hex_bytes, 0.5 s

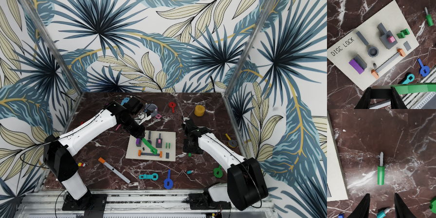R 166 814 353, 6 98 18, 99 -4 -13, 37. L -110 718 393, 32 95 5, 75 -23 -62, 28. Camera 890, 1 79 62, 100 -1 0

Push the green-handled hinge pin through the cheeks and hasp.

80D7FE804800801812981800800800800800800D7D
